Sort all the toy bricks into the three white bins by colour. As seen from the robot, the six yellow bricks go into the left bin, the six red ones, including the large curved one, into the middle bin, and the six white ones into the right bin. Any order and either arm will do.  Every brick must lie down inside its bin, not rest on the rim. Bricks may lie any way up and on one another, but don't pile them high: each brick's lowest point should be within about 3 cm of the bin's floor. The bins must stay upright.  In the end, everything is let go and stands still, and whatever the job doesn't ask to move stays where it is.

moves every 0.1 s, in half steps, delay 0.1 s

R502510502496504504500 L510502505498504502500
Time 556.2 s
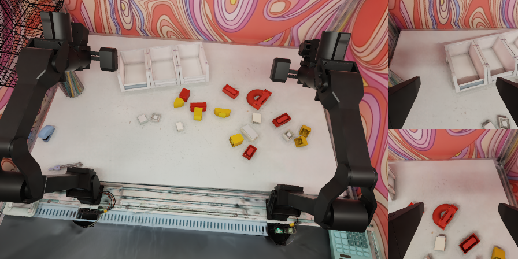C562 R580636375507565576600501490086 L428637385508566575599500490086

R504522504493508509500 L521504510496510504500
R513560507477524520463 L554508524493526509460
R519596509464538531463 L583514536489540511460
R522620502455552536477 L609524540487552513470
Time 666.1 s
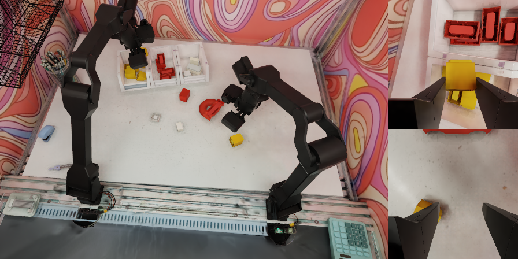C562 R545687360497600509558495581050 L448672427513591539526535410027

R492514452493406488500 L436540523497506510490
R492514452493406490500 L471528510
R495512454493410490500 L496510502
R497512458493414492500 L498504500
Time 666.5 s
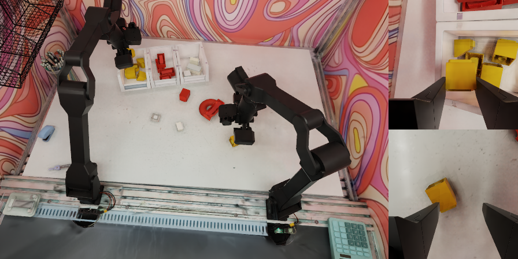C562 R544689350499600502496498600050 L437679431509592538520536409027

R500508472496442496500
R501506484498466498500
R500500494500488500500
hold
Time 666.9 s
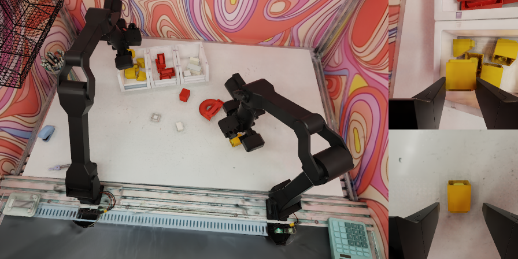C562 R544690345500600499460501592050 L437679431509592538520535409027

hold
hold
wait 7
R500524500 L500522500494500500490
R500544502 L498546502488500501490
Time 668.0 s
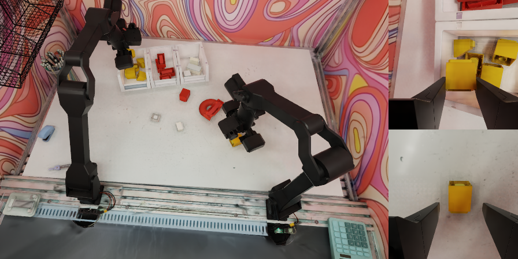C562 R544691345500600500459500591050 L437679432509592538520535409027

R500546502 L498560500486500501490
R500538500 L500558500486500501490
R500522500500502500460 L502540500492500501490
R500510500500502500460 L500526500494500500490
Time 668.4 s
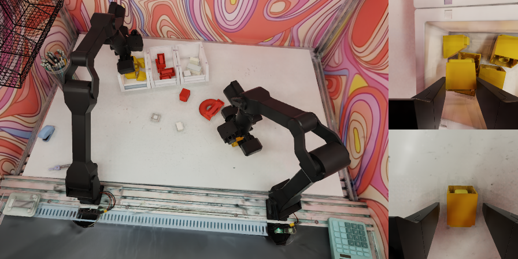C562 R544699345500600500459500591042 L437689432509595530520528406027

R500502502500500500465 L500514498496500500514
R500502500500500500473 L500506500498500500513
R498500502500500500473 L502502500500500500512
R500500500500500500473
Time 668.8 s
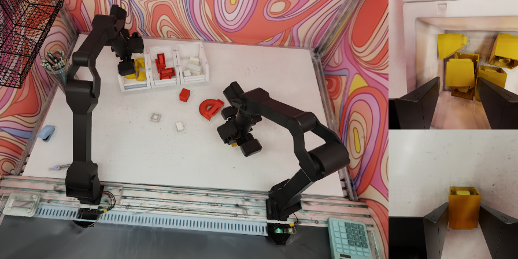C562 R544699345500600500460500592028 L437692431508596528520526406041

L500504498
hold
hold
R496484500
R492466503
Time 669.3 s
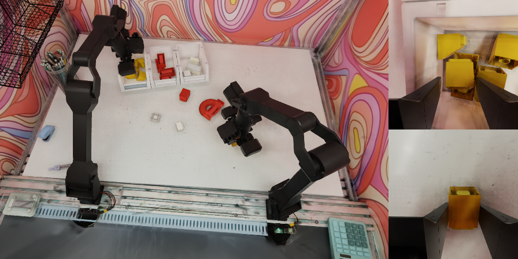C562 R544699345500600500460500592028 L437692431508596528520526406039

R453450514
R421446520
R395486520
R391532512
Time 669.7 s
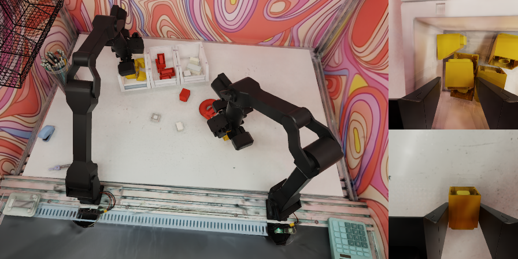C562 R535691347500600499460501591028 L437692431508596528520526406039

R426544504
R464530505
R490516503500500502516
R496506500500500502516
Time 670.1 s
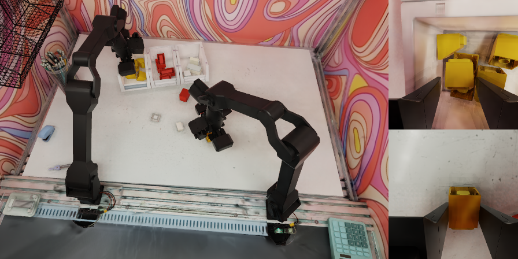C562 R520698348501600499460501592028 L437692431508596528520526406039

R500500500500500500516
hold
hold
hold
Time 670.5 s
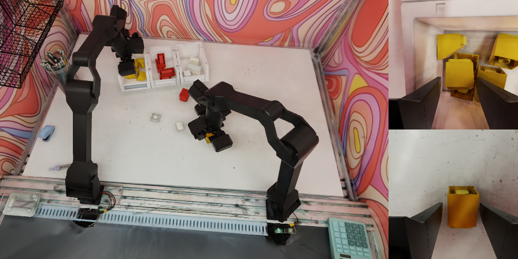C562 R520699348501600499460501592043 L437692431508596528520526406039

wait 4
R500486502 L502482500504500500500
R502470504502502500500 L504466498506500500500
R514448531506510504500 L539434487510500495510
R526436558509518507500 L572412476513498491510
R545452587515528511500 L611432457507496487506
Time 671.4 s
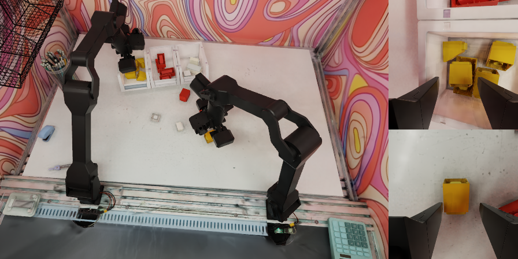C562 R522692352499600501464498593043 L441683430510594533521530407047

R558474598517532511500 L626466446497496486500
R574486603519534509500 L631500434489496489500
R580484600519534509500 L629514428485496491500
R591482595521534506500 L618522421483494493500
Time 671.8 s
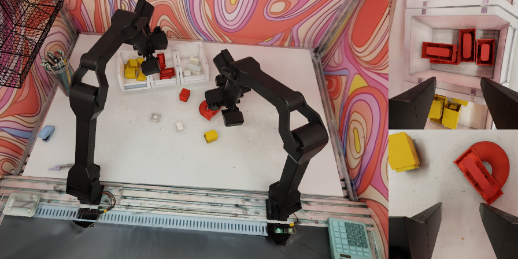C562 R534686372494599514486485598043 L467677419517593531526527407050

R599482591521534506500 L614524417483494493500
R602482578518532505500 L607524410484494495500
R601482569518530505500 L601522404484494497500
R567486543512520503500 L595522399486494499500
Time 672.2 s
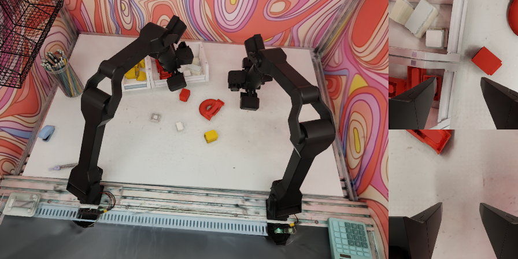C562 R554683389495596529510472595043 L489681401519596521530515406050

R538496523506512502500 L590520395486496499500
R511498507 L578520390486494499500
R504500502 L574520388486494501500
L565522383486494503500
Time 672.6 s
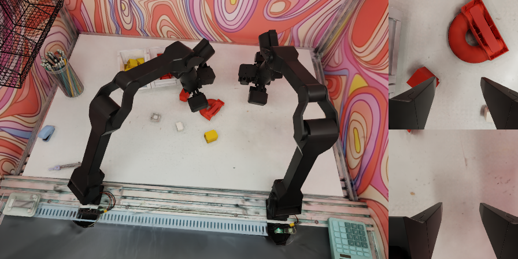C562 R561681394497594534517467593043 L506685380517598513534507406050

L559520381488494503500
L545518384488494505500
L538518391490494505500
L522512426494494504500
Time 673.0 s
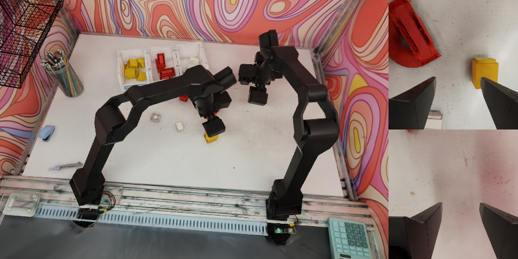C562 R561681394497594534517467593043 L517689356514599506537500407050

L513508457
L503502488
L500500496
hold
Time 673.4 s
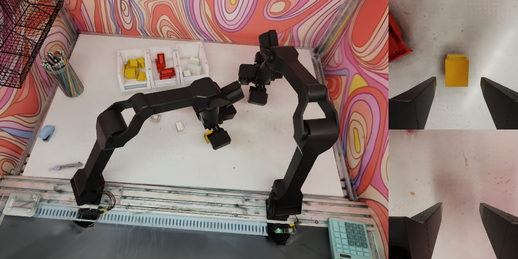C562 R561681394497594533517468593043 L519690348512599505539500408050

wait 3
L502522502498500500500
L502546502
L502550502
L504542500
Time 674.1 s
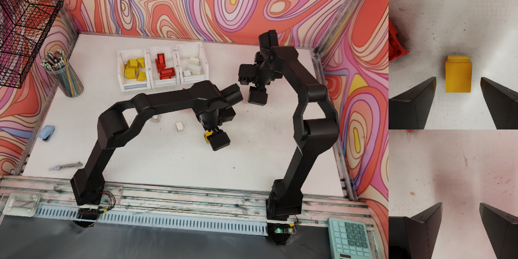C562 R561681394497594534517467593043 L519695349512599504540499408050

L502522500500502498460
L500510500500502500460
L500502500500500500465
L500500500500500500473
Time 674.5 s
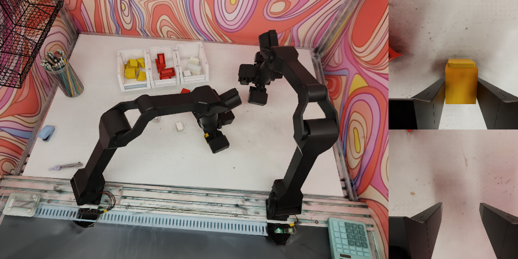C562 R561681394497594533517468593043 L519700349512599504539499408027

L500502500500500500473
L500500500500500500473
hold
L498482504
L496466506
L481430538502502500490
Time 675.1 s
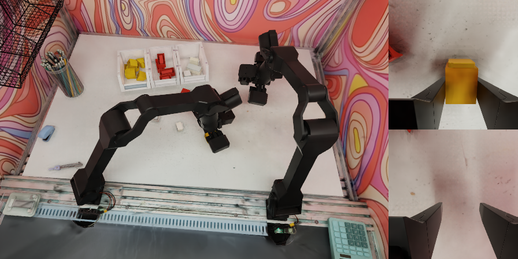C562 R561681394497594533517468593043 L519698349512599504539499408027

L465404565504506502490
L441422599506506502490
L430458610508508503490
R494488500 L418482613506508504490
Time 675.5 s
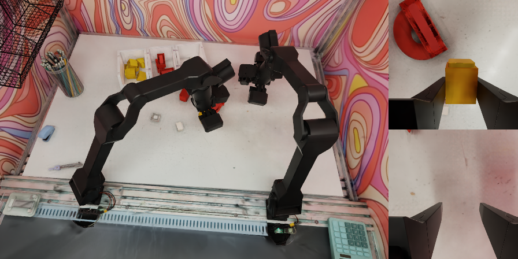C562 R561681394497594533517468593043 L511683364512599506536501407027

R492478499498502500500 L412484607506508504490
R453480494495516508500 L403484600506508506490
R419492488491530517500 L399486596506508506490
R386510477488542521500 L392484588506508506490
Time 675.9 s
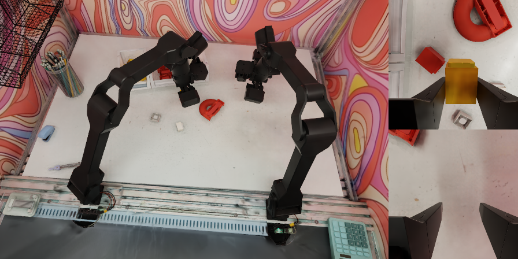C562 R555678393496595532524470592043 L493680385510599509531506405027

R375518469486548521500 L386486585506508506490
R370522458483552519500 L379484575506508506490
R374522453483552517500 L375486570507508508490
R379524443485552515500 L372486560505508508490
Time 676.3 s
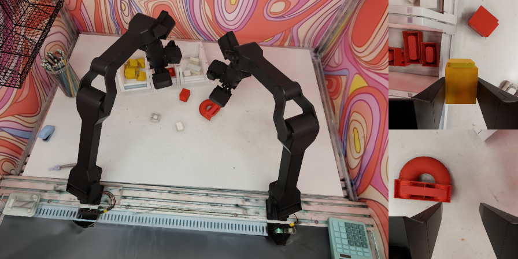C562 R530682386493597524557485581043 L470677401507599513525511404027

R381524437487552513500 L370484552505510508490
R386524428487552511500 L377498539501508508490
R392522424487552509500 L386510533499506508490
R402520421488550507500 L429518517496504506490
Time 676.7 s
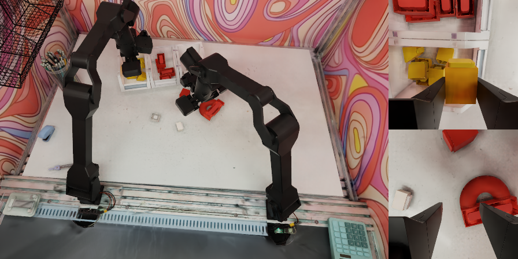C562 R506687373493598517583496556043 L445675411503599514519513403027

R410520419488548505500 L467520509
R444512444492532503500 L494514500
R470506468496518500500 L498506500
R491502491500506500500
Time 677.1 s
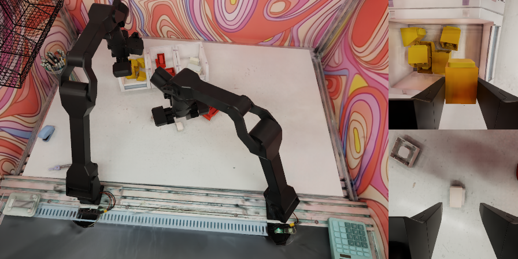C562 R491690359496599512595500531043 L438679413501599513517512402027

R498502496
hold
hold
hold
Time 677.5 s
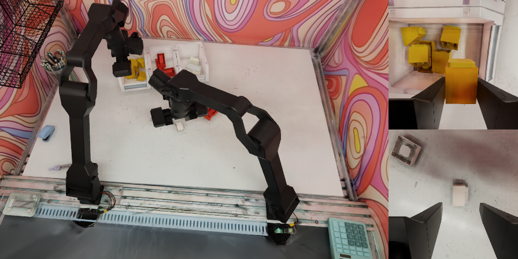C562 R491691358496599513596500529043 L438678413502599513517512402027

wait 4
R500520502 L500530498492500501490
R500544504 L498560500484500501490
R498552506 L500574498480500504490
R498550506 L500568498482500503490
R498538504 L500548500488500501490
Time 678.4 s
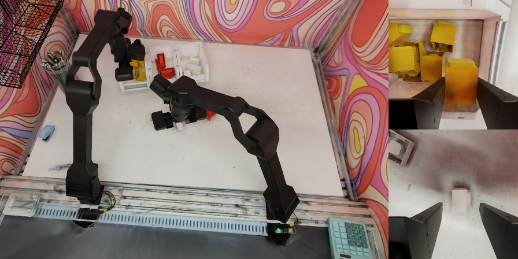C562 R491698359496599513596500529043 L438689412501600503517503401027

R498528502 L500530500494500500490
R500514502500500500460 L500514500498500500514
R500508500500500500460 L500508500498500500512
R498502500500500500471 L500502500498500500512
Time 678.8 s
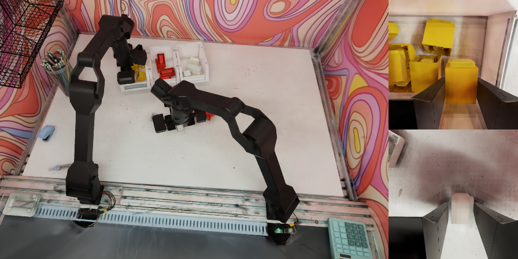C562 R491703359496599513596500529024 L437695412500600499517499401034

R500502500500498500481
R500500500500500500481
R500502498500500500481
hold
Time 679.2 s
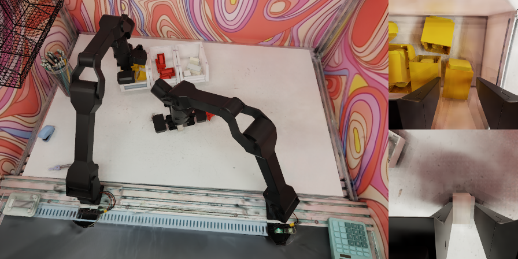C562 R491703359496599513595500530019 L437695412500600498517498401039

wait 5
R500482504
R498464506502498500490
R489440543511494507490
R486428577519490513490
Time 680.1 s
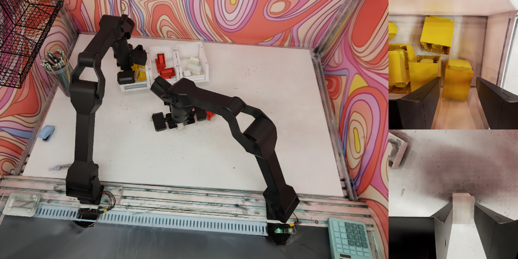C562 R490699361496599514595500530019 L437695412500600498517498401039

R484438612529486514490
R488456627533484514490
R494460635537484511490
R502454636539486511490
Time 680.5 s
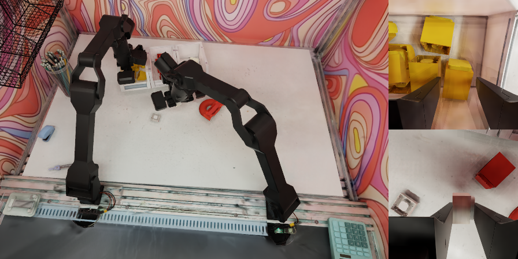C562 R487690379486595528592502538019 L437695412500600498517498401039

R512448633541488507490
R522446633542490503490
R534444630544490499490
R540444627544492497490
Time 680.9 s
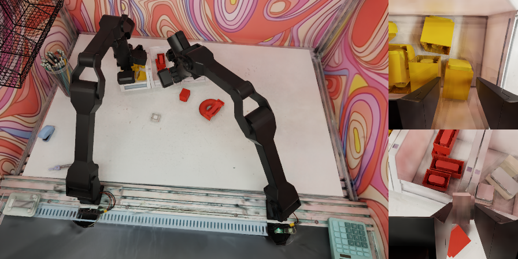C562 R490681410477581553588494547019 L437695412500600498517498401039

R543470611534494493490
R543498593525496490490
R526516554513498491490
R510520525504498494490
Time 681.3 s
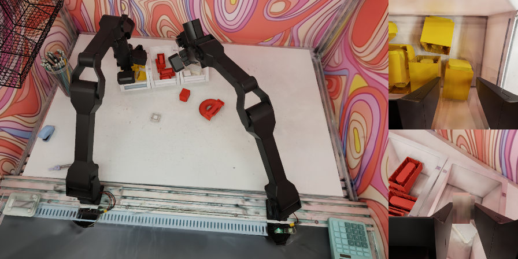C562 R499679431478570568585480548019 L438695412500600498517498401039

R500506506
R500496504
R500494502
R498494500
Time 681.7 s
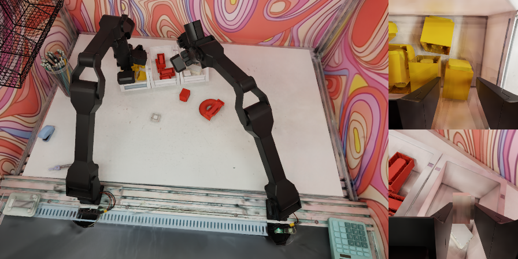C562 R499681432479570568585478548019 L437695412500600498517498401039

R500494500
hold
R498494500
R500494500
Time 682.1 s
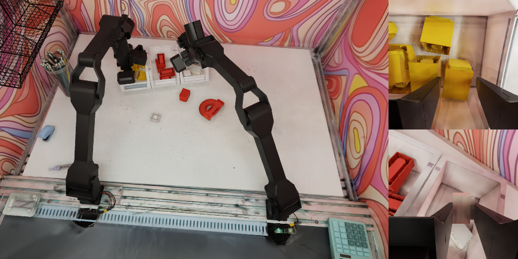C562 R499681432479570568585478548019 L438695412500600498517498401039

hold
hold
hold
hold
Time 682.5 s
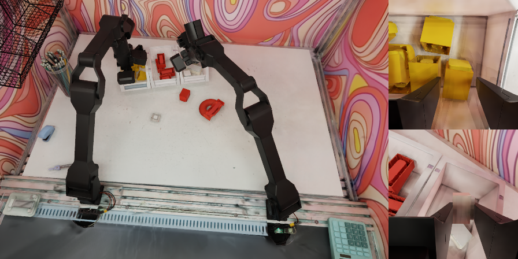C562 R499680432479570569585478548019 L438695412500600498517498401039

hold
R500524500496500498490
R500542502494500498490
R498552502492500497490
R498550500492500497490
R500534500
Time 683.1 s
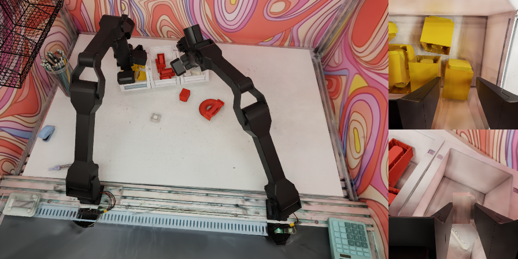C562 R499688432480573566584478550019 L438695412500600498517498401039

R502522500
R500510500498500500514
R500506500498500500513
R500500502500500500513
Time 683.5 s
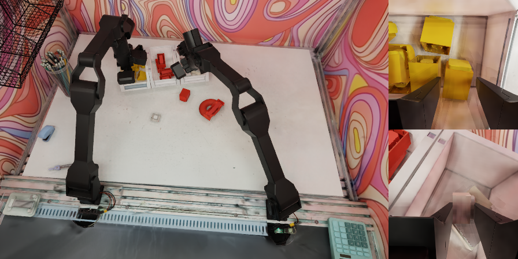C562 R499692432481574564584479550027 L438695412500600498517498401039

R500504500
hold
hold
hold
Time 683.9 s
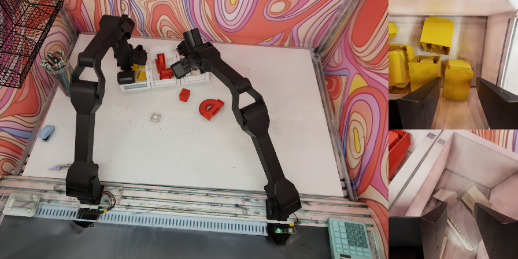C562 R499692432481574564584479550031 L438695412500600498517498401039

hold
R504484498502500500500 L500484500504500500500
R508466495504502502500 L502470500508498499500
R533436481502504504500 L530440498516486495500
R556420468500504504500 L556422496519474493500
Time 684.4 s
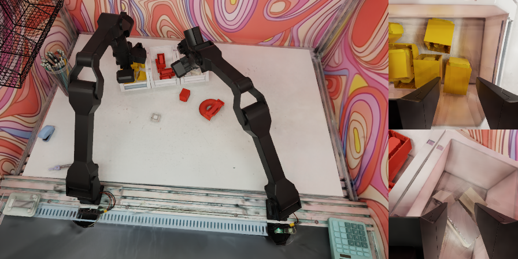C562 R501688431480573565584479549031 L438691412500600502518502402039

R578414450498506504500 L594428491519456489500
R587416437496506504500 L615444485515444485500
R590428423492508505500 L624486475505438484509
R588434415494506502500 L626518468497438484509
